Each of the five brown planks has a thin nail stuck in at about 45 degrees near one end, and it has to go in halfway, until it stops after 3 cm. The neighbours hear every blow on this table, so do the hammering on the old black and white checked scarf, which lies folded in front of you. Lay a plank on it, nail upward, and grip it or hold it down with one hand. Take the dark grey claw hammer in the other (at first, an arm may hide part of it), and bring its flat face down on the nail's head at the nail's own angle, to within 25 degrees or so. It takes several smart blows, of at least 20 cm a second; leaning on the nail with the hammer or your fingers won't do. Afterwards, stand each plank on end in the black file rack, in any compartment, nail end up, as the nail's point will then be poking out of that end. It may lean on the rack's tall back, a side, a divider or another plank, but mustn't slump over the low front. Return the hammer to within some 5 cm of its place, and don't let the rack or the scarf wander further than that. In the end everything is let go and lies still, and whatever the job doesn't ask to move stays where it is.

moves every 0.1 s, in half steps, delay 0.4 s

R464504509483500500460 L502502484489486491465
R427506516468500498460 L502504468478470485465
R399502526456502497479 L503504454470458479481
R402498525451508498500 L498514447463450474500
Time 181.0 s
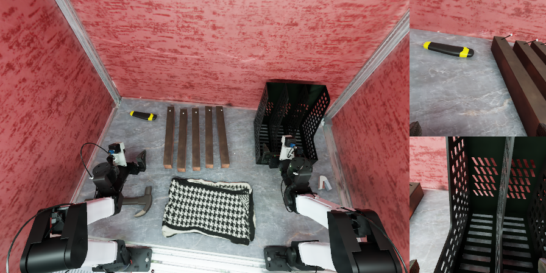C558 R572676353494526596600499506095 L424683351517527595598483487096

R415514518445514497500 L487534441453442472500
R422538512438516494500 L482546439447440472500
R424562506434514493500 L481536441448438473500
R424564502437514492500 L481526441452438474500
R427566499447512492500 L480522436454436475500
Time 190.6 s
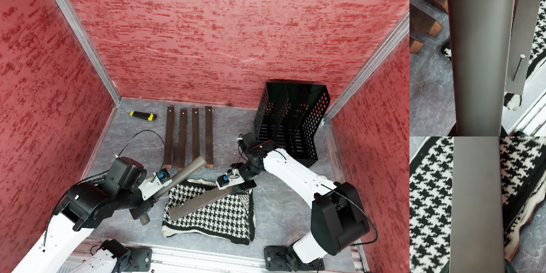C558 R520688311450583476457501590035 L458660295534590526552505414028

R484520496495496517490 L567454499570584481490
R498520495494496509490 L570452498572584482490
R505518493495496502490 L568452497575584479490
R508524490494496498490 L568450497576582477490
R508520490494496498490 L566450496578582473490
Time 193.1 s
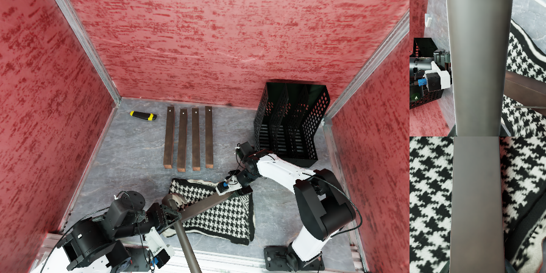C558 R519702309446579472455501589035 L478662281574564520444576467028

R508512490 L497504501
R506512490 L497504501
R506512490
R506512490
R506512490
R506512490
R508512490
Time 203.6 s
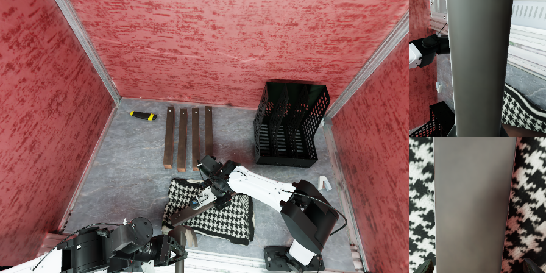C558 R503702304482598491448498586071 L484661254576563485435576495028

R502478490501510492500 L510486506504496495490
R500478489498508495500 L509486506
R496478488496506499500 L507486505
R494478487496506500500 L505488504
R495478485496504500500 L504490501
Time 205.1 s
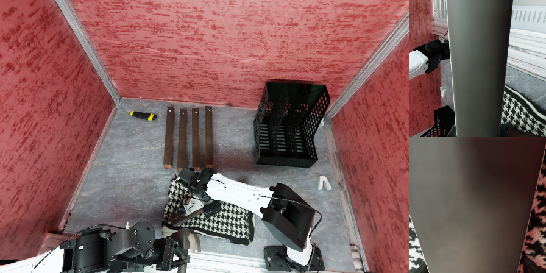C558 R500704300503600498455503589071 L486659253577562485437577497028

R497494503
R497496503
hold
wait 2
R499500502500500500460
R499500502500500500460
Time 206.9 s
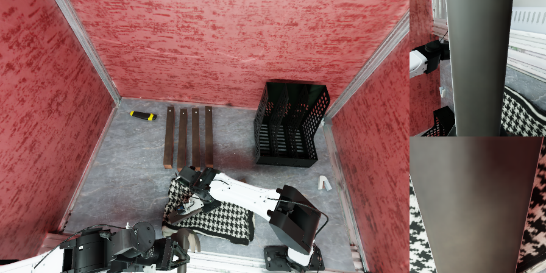C558 R499697301498600501458498591035 L485659253577562485436577497028

R584418523522546531490
R597436537526552536490
R592438546531554541490
R580434552535552547490
R572428557538550550490
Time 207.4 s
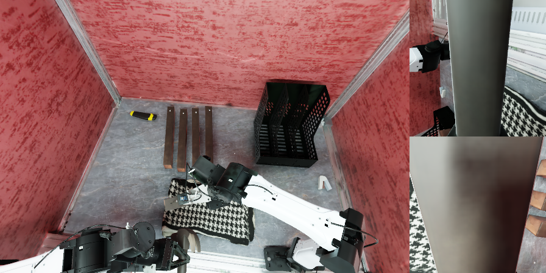C558 R503668301478596516477479595035 L485659253577562485436577497028

R571426559539550552490
R570424561541550553490
R570426563541548553490
R567424564543548554490
R565426563545546555490
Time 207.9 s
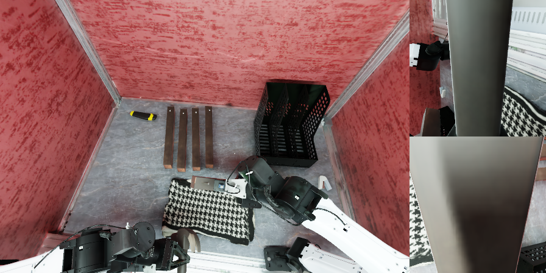C558 R525657305466585539515463592035 L485659253577562485436577497028

R562424561547544555490
R563422562549542556490
R563418562550542557490
R564416560553542556490
R565412558556540555490
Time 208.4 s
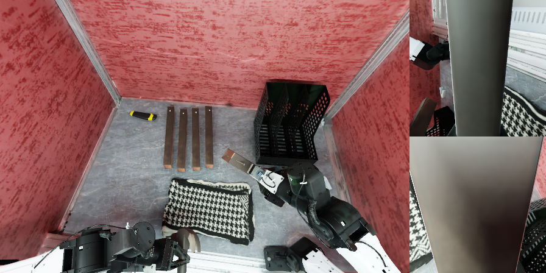C558 R545649311465566566555457572035 L485659253577562485436577497028

R567410557558540554490
R574404558561540553490
R575402554563542551490
R579396549566542550490
R583392546567544547490
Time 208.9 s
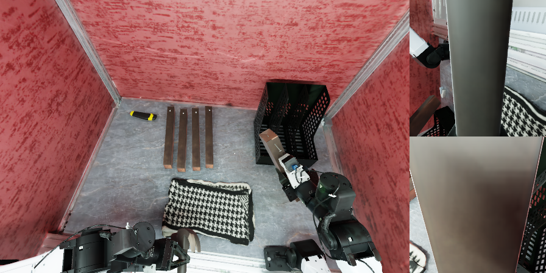C558 R563647318476545586585467541035 L485659253577562485436577497028

R589386542570546545490
R563392532561534531490
R539400520551520518490
R519414512542510508490
R512424507535506503490
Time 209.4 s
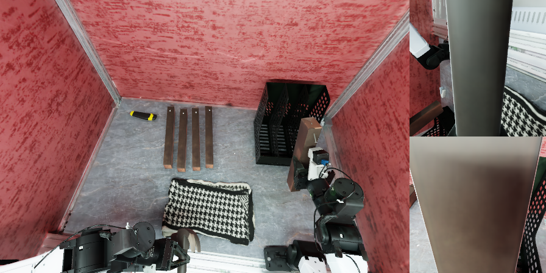C558 R578644325496524597599489507035 L485659253577562485436577497028

R510430506532506500490
R509436504530506499490
R509440504529504499490
R507446503525504497490
R504454501521502496490
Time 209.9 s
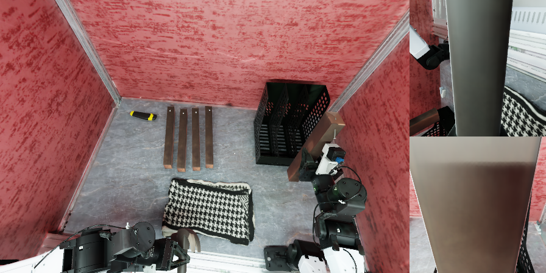C558 R584640328504513599600499496035 L485659253577562485436577497028

R501460503519500497490
R500468500514500497490
R498478499510500497490
R498488499
R498496499
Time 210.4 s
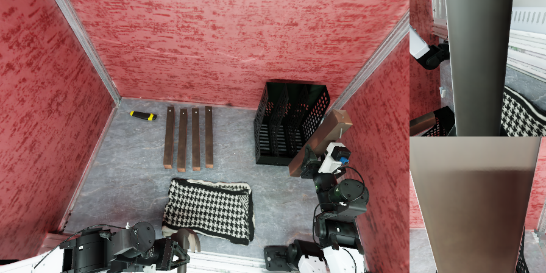C558 R585635329507506600600500493035 L485659253577562485436577497028

hold
hold
hold
R503502536
R506504571
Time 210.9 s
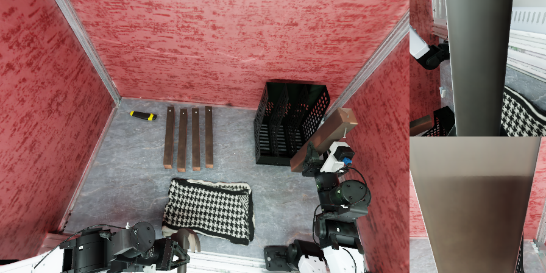C558 R585632329507500600600500493035 L485659253577562485436577497028

R507498600498500499490
R507490611
R505466605509498499490
R505434599520498497490
R505442601523498496490
R503468598520498497490
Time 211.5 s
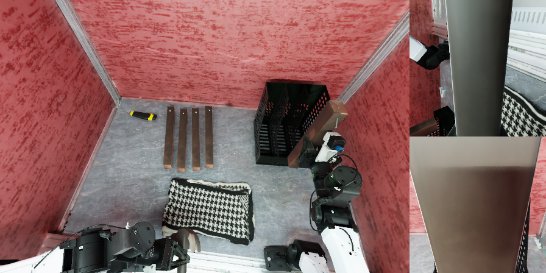C558 R587639340507509599600500493035 L485659253577562485436577497028

R502496598516500498490
R502508596513500499490
R503506594513500499490
R504500592518500499490
R503508568518498499490
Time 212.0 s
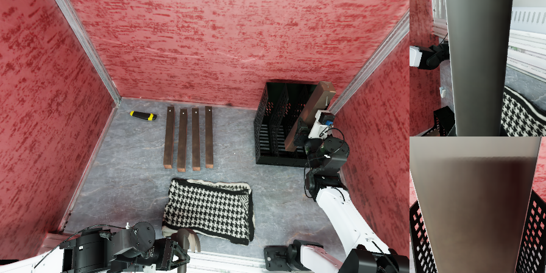C558 R589642361507509599600500493035 L485659253577562485436577497028

R499524545518498499490
R496536520515498500490
R496544509513498499490
R495544502509498499490
R495536502506498500490
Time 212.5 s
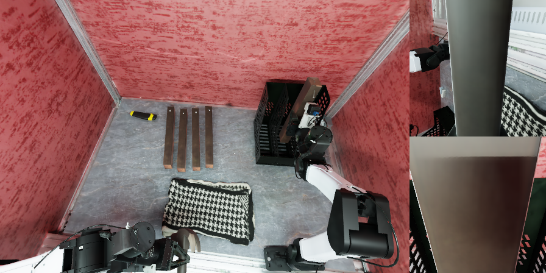C558 R590654377508509599600499492035 L485659253577562485436577497028

R493526501508498501490
R493520501508498501490
R494514500506500500490
R494510500
R496504500
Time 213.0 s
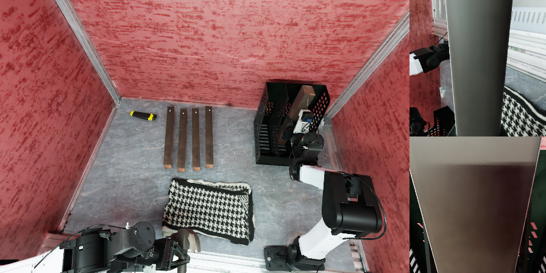C558 R590664379507506600600499493035 L485659253577562485436577497028

R496506500
R497510501
R496512500
R497510501
R498506499
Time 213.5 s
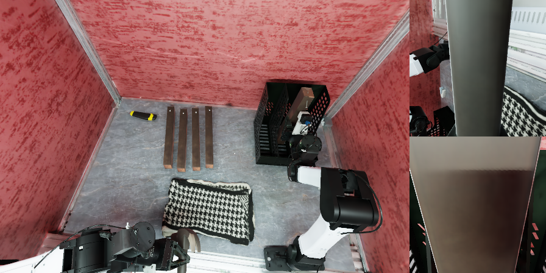C558 R590665379508502600600499492035 L485659253577562485436577497028

hold
hold
hold
hold
hold
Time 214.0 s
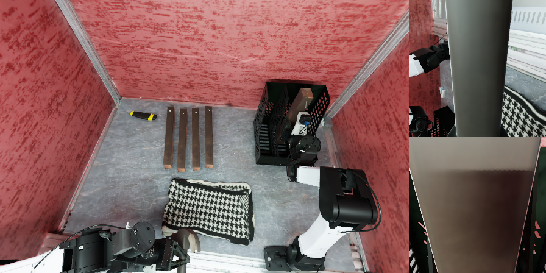C558 R589666379508502600600499493035 L485659253577562485436577497028

R500504500500498500522
R500504500498498499522
R500504500498498499520
R500522500491500501500
R502528501488500502500
R502528501488500502500
R498522467488500502500
R494514435488500502500
R490496397493500501500
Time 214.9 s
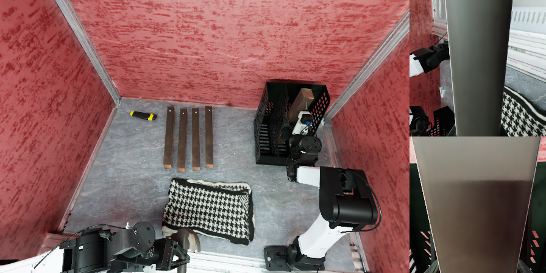C558 R589662379507497600600499493055 L485659253577562485436577497028

R489462383
R464462401498498499500
R442482425487498501500
R403520467467496502500
R380554493452500502500
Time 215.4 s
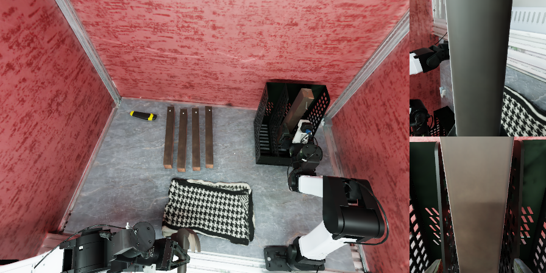C558 R588666368508504600600500492055 L485659253577562485436577497028

R375576510440504499500
R382572515439510497500
R391570514439512497500
R392580512438514494500
R391586508436512494500
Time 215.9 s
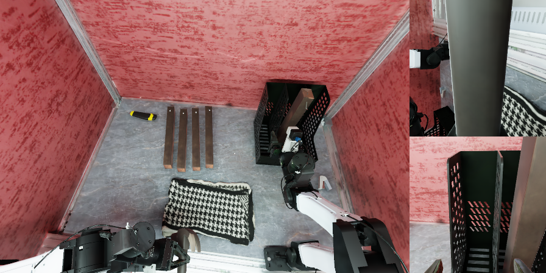C558 R568661357499513599600500501055 L485659253577562485436577497028

R388584505436512494500
R392580502440512493500
R395578499443510492500
R405582494445508491500
R413586491447508492500
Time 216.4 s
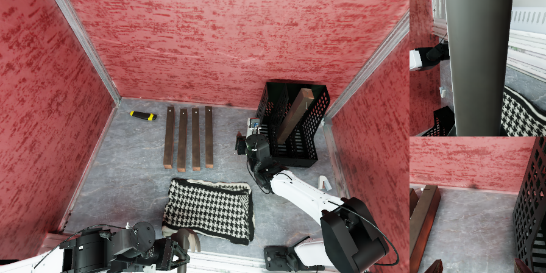C558 R537669363495544590600501505055 L485659253577562485436577497028

R420588489450508491500
R420590489452504491500
R453570483464504492500
R487548478475504492500
R514528476484504491500
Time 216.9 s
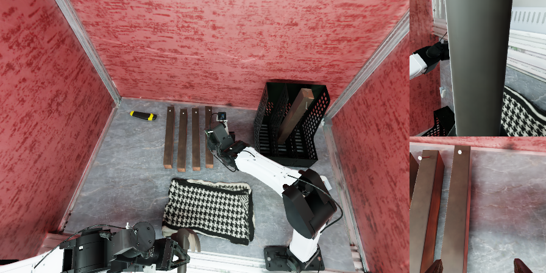C558 R511680367496568573600502504055 L485659253577562485436577497028

R512512487491502494500
R507508492493502495500
R507506494495502496500
R505504498
R503504499
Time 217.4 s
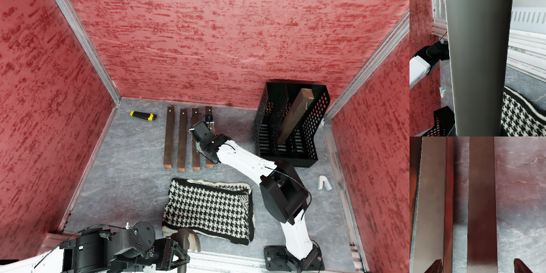C558 R502689365498579561600501503056 L485659253577562485436577497028

R502504501
R502504501
R501504503
R501504503
hold
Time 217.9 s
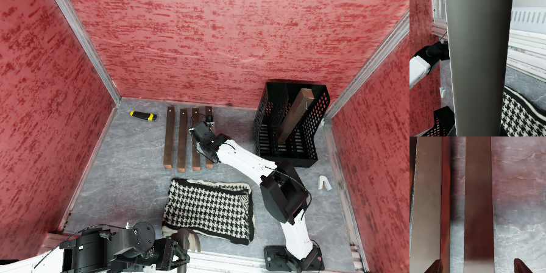C558 R503689364499580560600500502056 L485659253577562485436577497028

hold
hold
hold
R499516502
R499534502
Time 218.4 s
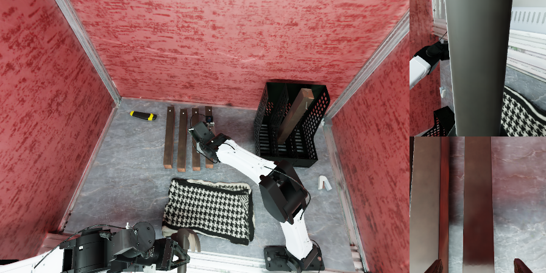C558 R503690364500581559600499502056 L485659253577562484436577497028

R499552502
R503570499
R503570497
R501562498
R500544500
R499534502
R500522500
R500516500
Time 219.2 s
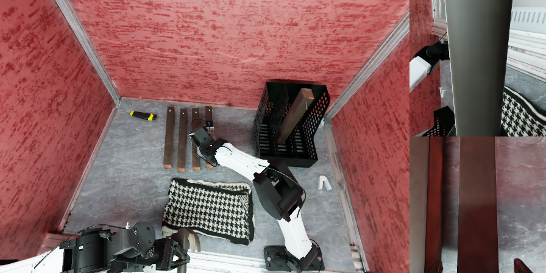C558 R503700364500581558600498502056 L485659253577562484436577497028

R503512497
R503514497
R504514495
R502514494
R502512494
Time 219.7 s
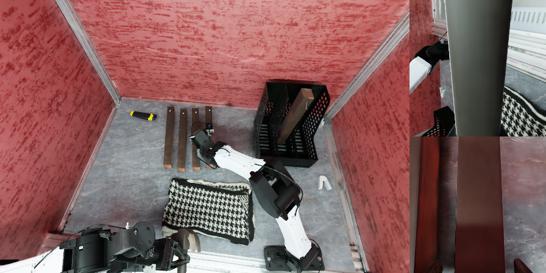C558 R503703365500580559600499502056 L485659253577562484436577497028

R501508496
R501506498
R501504498
R501504498
R499504497
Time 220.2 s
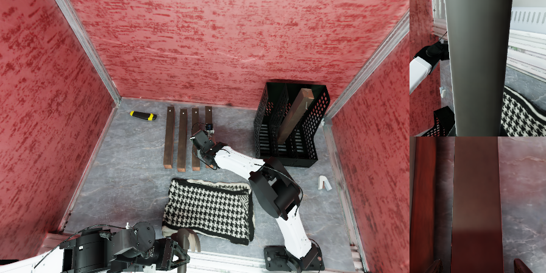C558 R503704365500580560600499501056 L485659253577562484436577497028

R499504497
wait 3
R501502498498498499460
R501500498498498499460
R500498500500500500463
R498496499500498500466
R498496499500498500466
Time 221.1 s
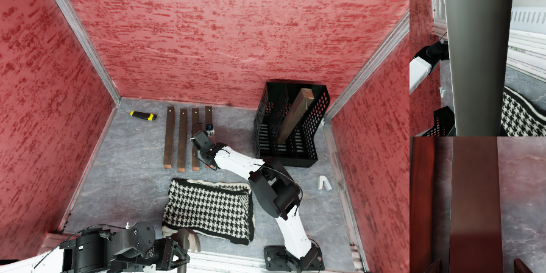C558 R503705364500580560600499501046 L485659253577562484436577497028

R500496500500500500466
R496428499507500505490
R492358499516502509490
R496306490518502509490
R495256485523502512490
R495246465530494516490
R503254443533486520490
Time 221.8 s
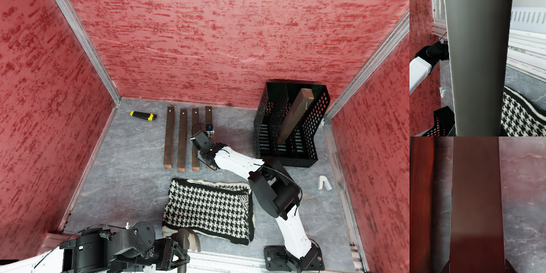C558 R504705364501581559600498501035 L485659253577562484436577497028

R516298418528472516490
R525348405522460511490
R521394416519450507490
R511414431519442506490
R496420451522432509490
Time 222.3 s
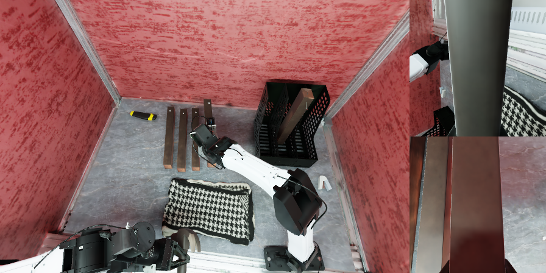C558 R505679354496580560600500507035 L485659253577562484436577497028

R487416469527426513490
R479414483531422519490
R478412491535420521490
R474416490534416522490
R472418484534414522490
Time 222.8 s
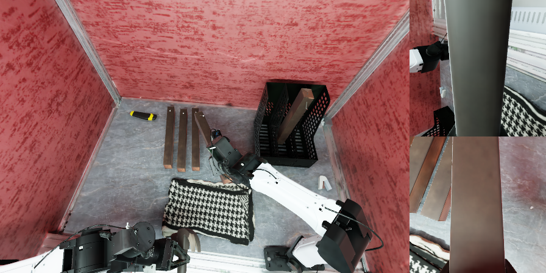C558 R512673334479584551592499539035 L485659253577562484436577497028

R471422480532412522490
R472426474530410523490
R475432466528408522490
R480442458524408520490
R483448452520408521490
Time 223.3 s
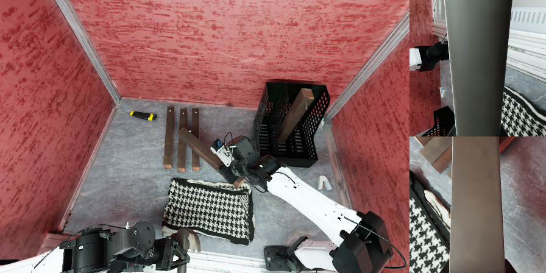C558 R514675328459584535567502574035 L485659253577562484436577497028

R482452449515408521490
R482456449513410522490
R483456450512410524490
R486460449509416525490
R487464447507420525490
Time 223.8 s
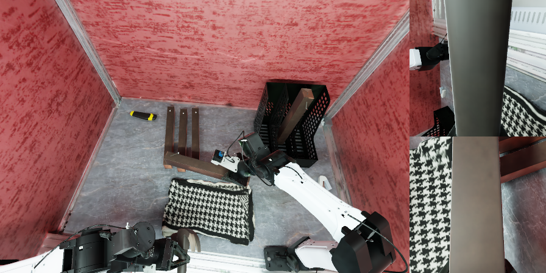C558 R516675321445583512525503597035 L485659253577562484436577497028

R488474450503430525490
R487484452501440524490
R487498462498454525490
R483508472498466525490
R481522477497478525490 L493502527500486500490
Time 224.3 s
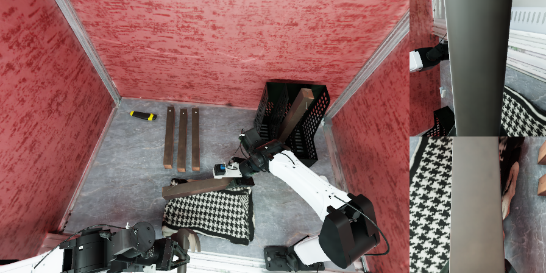C558 R517679314446583485479503598035 L485659253577562484436577497028

R482534480497486525490 L486504557500472500490
R479534487497492523490 L479506580500462500490
R474530494498494525490 L474510586499458502490
R473524502498496525490 L472514579499462504490
R478524502498498525490 L472518575496464505490
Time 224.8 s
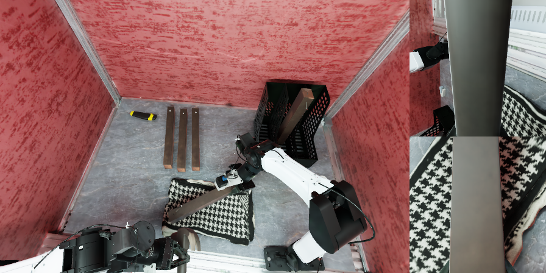C558 R519688309450582473456503590035 L485659255577562487437577495028

R487514501497498518490 L473520573496464505490
R499512502498500510490 L473520573497462503490
R504508501500498504490 L483518547497476503490
R506514500500498500490 L492518525497488503490
R507512499 L501518509
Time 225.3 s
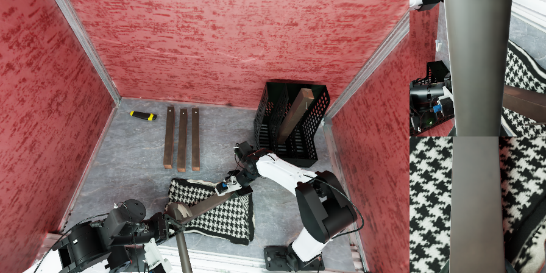C558 R518701308448581471454502589035 L481658274578561512443578476028

R507510499 L500514504
R507510499 L501514503
R507510499 L501514503
R507510499 L502514501
R507510499 L500512500
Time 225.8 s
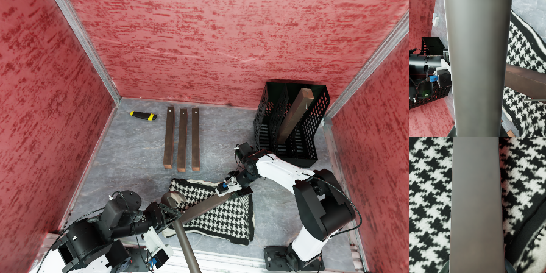C558 R518702308447580471454502589035 L478659281575562522445578468028

R507510499 L499506502
R507508499
R507508499
R507508499
R507508499
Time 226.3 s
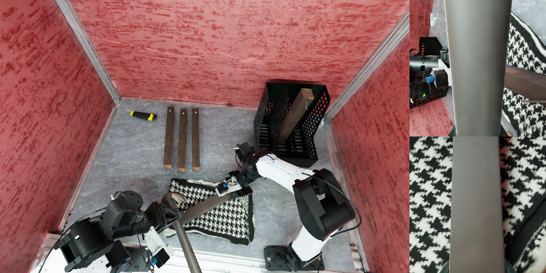C558 R518702308447579470454502589035 L478660281575562521445577468028

R507508499
R507508499
R507512503 L549500511
R510516506500500500490 L601502521
R510516506 L639498530
R510516506 L647480542506494491490
R510516506 L619452548513488484490
R510516506 L595428543516488476490
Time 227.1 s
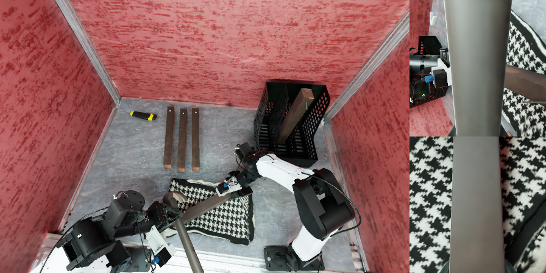C558 R518702308446579470453502588035 L481662282574564520444576467028

R510516506 L561430531515490478490
R510516506 L534446522510494485490
R510516506 L456544480506496490490
R510516506 L394634442505496493490
R510516506 L397628446
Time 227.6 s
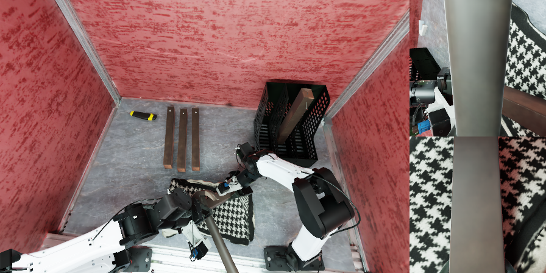C558 R518702308445577469454502589035 L503667285571568518440572466028

R510516506 L439576469
R510516506502500494490 L537440526499496504490
R510516506502500494490 L590372556496496509490
R510516506502500494490 L585370551498496506490
R510516506502500494490 L555392535506498491490
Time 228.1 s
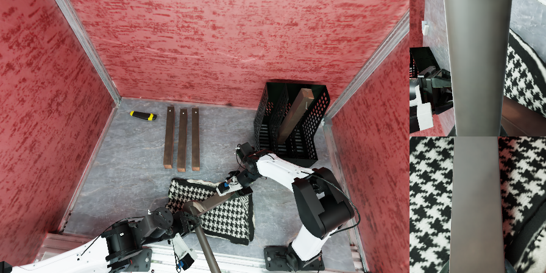C558 R518702308445577469453502589035 L493679279577559522447580470028

R510516506502500494490 L445532476505498493490
R510516506503500493490 L366668431497498507490
R511516504503500493490 L376666437496498511490
R510516506503500493490 L431594468496496509490
R510514506502500494490 L537440526497494503490
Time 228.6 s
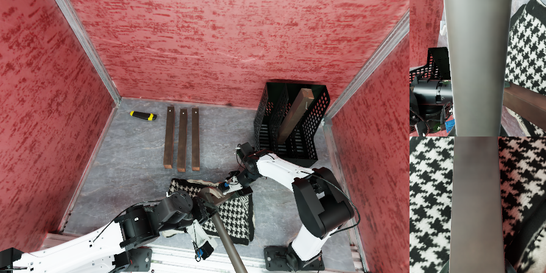C558 R518702308444577469453502589035 L506663286577560522447579470028

R510514506502500494490 L590372556494494509490
R510514506502500494490 L585370551498496506490
R511514504503500493490 L557388536506498491490
R511516504503500493490 L447530476505498493490
R511516504503500493490 L368666432498498506490
